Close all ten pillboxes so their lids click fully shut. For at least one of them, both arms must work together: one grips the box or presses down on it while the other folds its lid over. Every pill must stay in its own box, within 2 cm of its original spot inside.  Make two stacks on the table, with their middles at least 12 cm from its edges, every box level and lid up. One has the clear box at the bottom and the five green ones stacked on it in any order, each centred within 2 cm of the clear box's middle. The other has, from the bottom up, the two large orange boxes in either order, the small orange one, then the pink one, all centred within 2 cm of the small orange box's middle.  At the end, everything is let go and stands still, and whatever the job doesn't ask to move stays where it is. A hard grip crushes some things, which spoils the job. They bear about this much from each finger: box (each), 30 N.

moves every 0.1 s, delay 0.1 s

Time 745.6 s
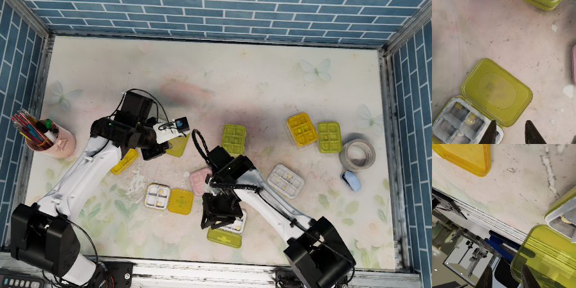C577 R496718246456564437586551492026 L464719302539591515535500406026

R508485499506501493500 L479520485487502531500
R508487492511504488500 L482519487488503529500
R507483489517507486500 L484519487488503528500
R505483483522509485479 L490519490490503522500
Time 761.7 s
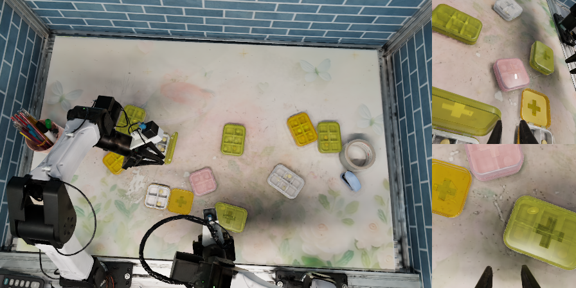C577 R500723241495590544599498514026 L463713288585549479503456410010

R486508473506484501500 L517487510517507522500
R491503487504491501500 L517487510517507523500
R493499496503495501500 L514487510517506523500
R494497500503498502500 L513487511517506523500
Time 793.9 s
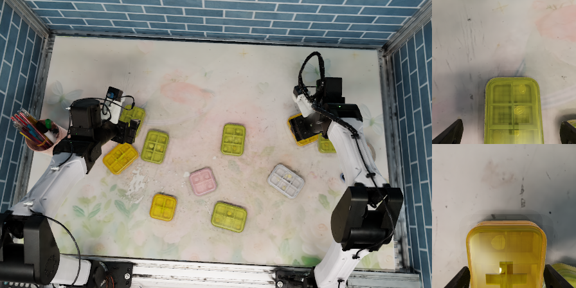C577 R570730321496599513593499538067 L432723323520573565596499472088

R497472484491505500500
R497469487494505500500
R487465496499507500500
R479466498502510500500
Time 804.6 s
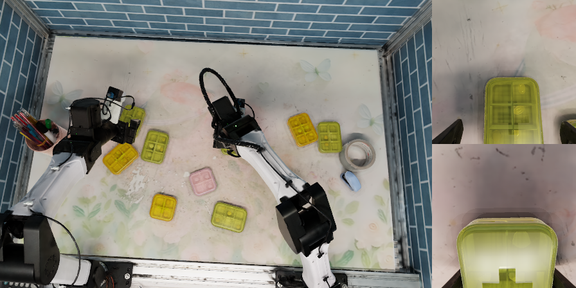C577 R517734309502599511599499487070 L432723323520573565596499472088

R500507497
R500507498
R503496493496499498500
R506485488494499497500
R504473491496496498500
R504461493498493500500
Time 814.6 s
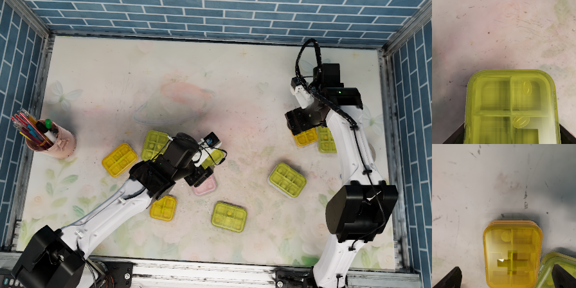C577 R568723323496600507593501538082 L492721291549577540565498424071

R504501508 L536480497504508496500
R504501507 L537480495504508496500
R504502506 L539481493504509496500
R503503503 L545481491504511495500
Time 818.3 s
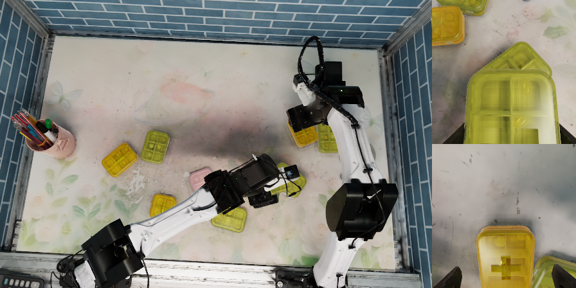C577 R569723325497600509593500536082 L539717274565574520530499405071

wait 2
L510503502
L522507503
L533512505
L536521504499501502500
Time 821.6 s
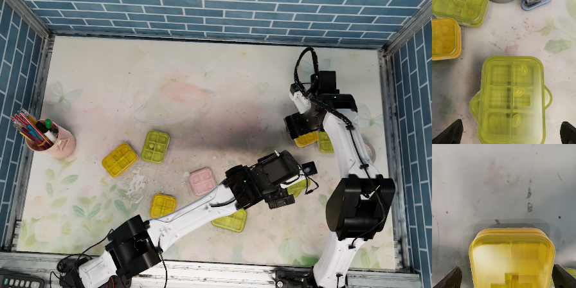C577 R569732322497600506593501536082 L547715276561577520531500405088

R501511506503500500500 L448476510502495502500
R501508505 L460477509503496501500
R501508504 L463475509503497500500
R501507504 L462477507503497500500
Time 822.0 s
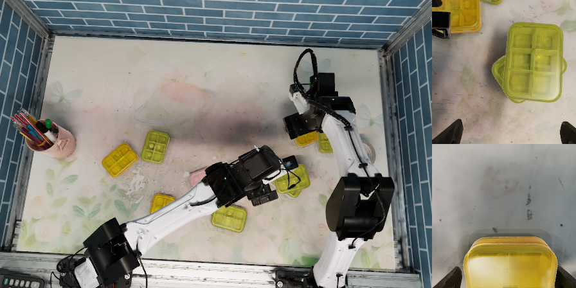C577 R569734323497600508593500536082 L534713278556580523538501407088

R501509504 L453480506503497502500
R501508503 L460479507503498501500
R501507503500500500495 L460478508503498501500
R501506502500500500495 L458481506503498501500
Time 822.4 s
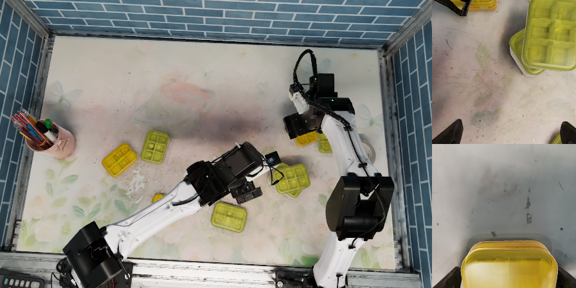C577 R569735323497600509593500536081 L523712280552581525542502409088

R501507501 L450485503502498503500
R501507501 L458484503502499502500
R501506501500500500489 L458483504501499502500
R501505501500500500489 L456485503501499503500
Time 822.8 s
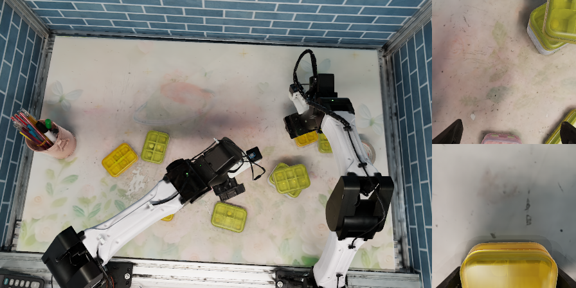C577 R569736324497600509593500536073 L510711283549583528546503411088

R501504500499500500494 L448488501500498504500
R501503500 L457488499500499503500
R501504500 L458487498500500503500
R501503500 L457488498499500502500
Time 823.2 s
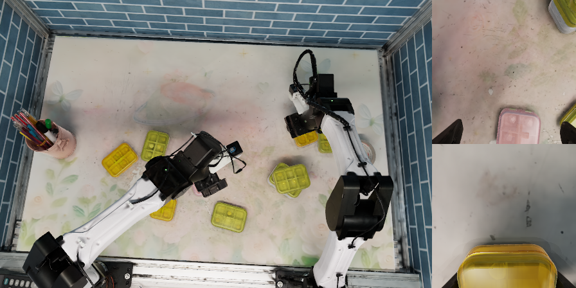C577 R569736324497599509593500536070 L497710285544585530550504413088

R501503500499500500507 L450490498498499503500
R501503500 L459490497
R501503500 L460490495499501502500
R501503499 L459491494498501502500
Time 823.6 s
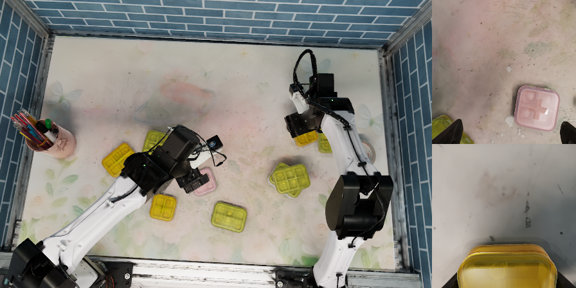C577 R569736324497600509593500536070 L485710287540586531554505416088

R500503499 L452491494497501502500
R500503499 L461490495
R500497495498499500500 L462490493498501501500
R500490492497500500500 L461492492497501501500
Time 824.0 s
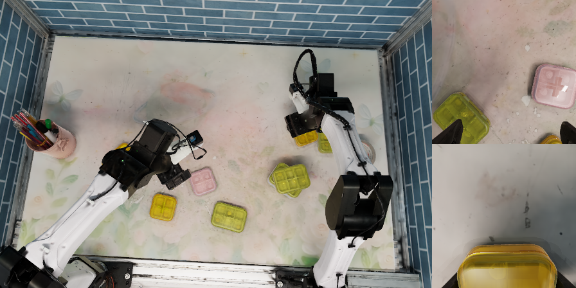C577 R569736324497600509593500536070 L473709289537588531557505418088

R500484489495500500500 L454493492497501501500
R500483490496500500500 L462492493
R499476491 L464492492498501500500
R498469495500501500500 L464491493498502500500
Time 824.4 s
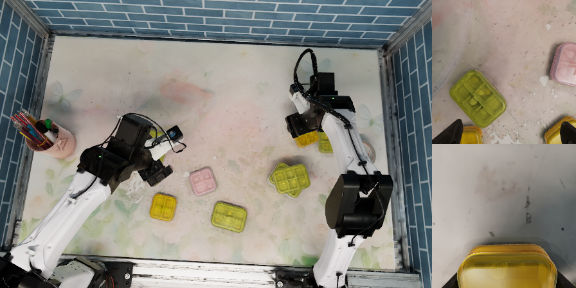C577 R569735322497600506593501536070 L461709291534589531560505420088

R497462499 L458492495498501500500
R497464502503502500500 L465492494
R491464503505504500500 L468496494499501499500
R485466502505506499500 L468500496500501499500
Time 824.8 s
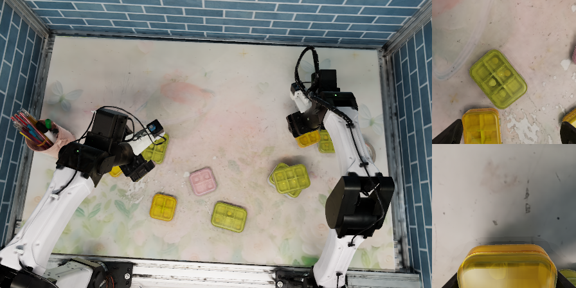C577 R569732322496600503594502535070 L448709294531590531563505423088

R480464502506507499500 L463504499500500499500
R481464504507506499500 L469501500
R472463503508506499500 L474507500501500498500
R466463502509507499500 L477515500501499498500
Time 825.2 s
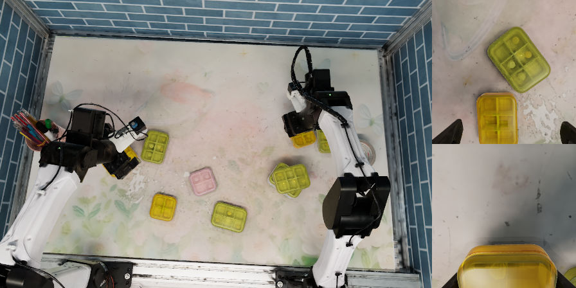C577 R565732321497600502595502530070 L437711296528590533567506426088

R460463500510508499500 L473523500499498498500
R468463500510507499500 L479517501
R467464498510508500500 L485516498498499498500
R465466497509508500500 L489517493497500498500
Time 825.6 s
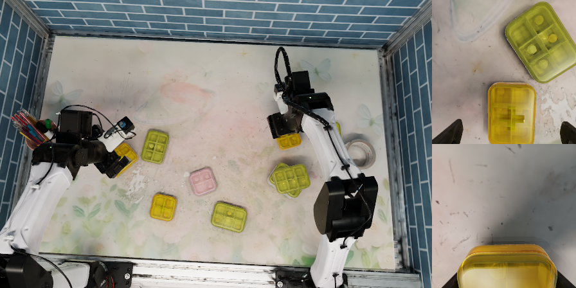C577 R553731319497600502596502526070 L429718297526591533571505430088

R460468494508509500500 L487521489495498498500
R453468492508508500500 L490516490495499498500
R451469491508508500500 L495508492497501498500
R454469491508509500500 L500500494499502498500
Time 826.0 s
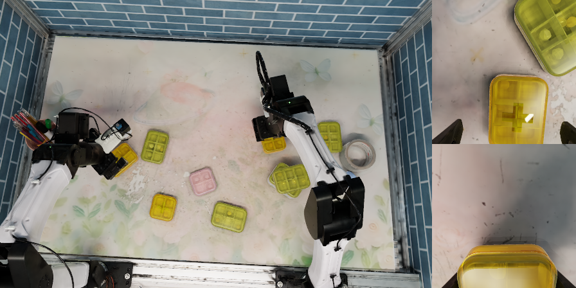C577 R542731316499600502598501522070 L426723295525592530573502432088

R456469491508509500500 L501498494499502498500
R457470492508509500500 L501498493499502498500
R456471493508509500500 L501499493499502498500
R456471495508508500500 L501499493499502498500
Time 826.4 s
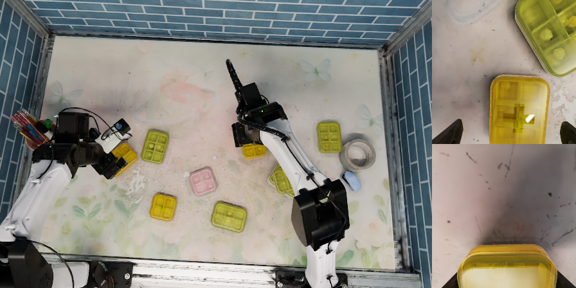C577 R528731311500600503599500517070 L426724296525592530573502432088

R460474496507507500500 L501498494
R466480495505507500500 L501497495
R474485494504506499500 L501496497
R484485496503505499500 L500496498
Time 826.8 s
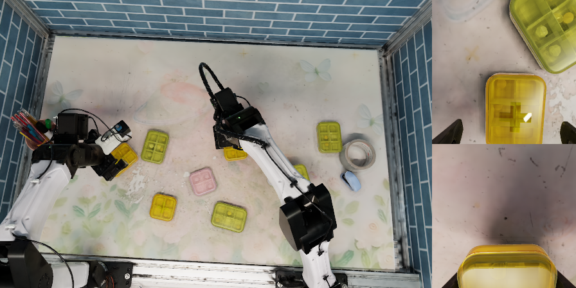C577 R515729309500600506599500513070 L426724294527592528572500431088

R486482498504503500500 L500497499
R486479501505502500500
R485479501506500500500
R484480500506499500500
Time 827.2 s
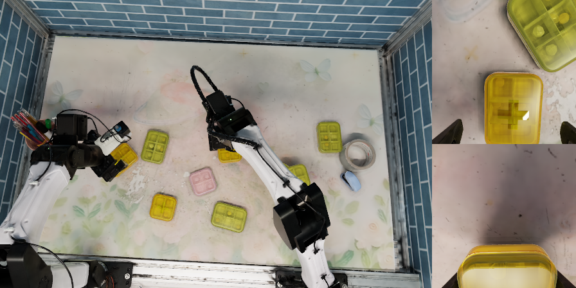C577 R512729308500600505599499511070 L426723294527592528572500430088

R485481499505499500500
R486481500505500500500
R486481501505500501500
R488481500505500501500
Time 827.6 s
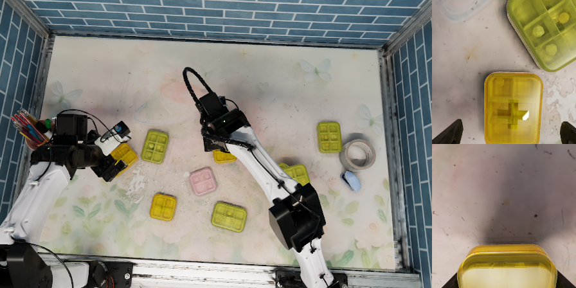C577 R508729308500600505599499512070 L426723294527592528572500430088

R490481500505500500500
R492480501505500500500
R494480502505500500500
R495480501505500500500
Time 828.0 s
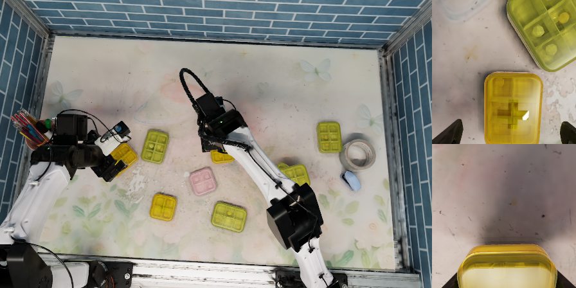C577 R507730308500600506599499513070 L426723294527592528572500430088

R495480501505500500500
R495480501505500500500
R495481501505500501500
R497483501504500501500
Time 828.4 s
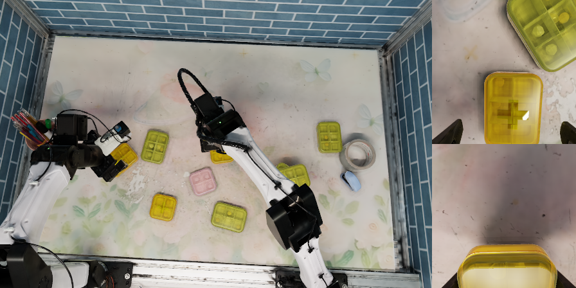C577 R506729308501600507599498513070 L426723294527592528572500430088

R499485502504501502500
R500485502503501502500
R500487502503500502500
R500493501
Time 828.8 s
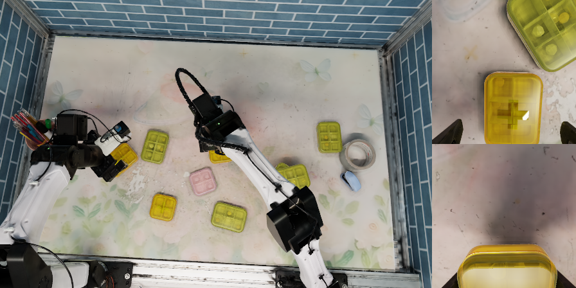C577 R506726308500600509599498512070 L426723294527592528572500430088

hold
R501504499
R501506499
R502506498
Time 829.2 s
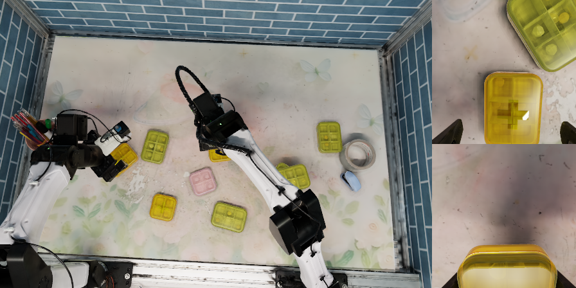C577 R505724308499599511599499512070 L426723294527592528572500430088

R501505498
R501505499
R500503500
R500503500
R500503500
R500502500
R500514500 L498508496
R500526500 L497516493500502500500
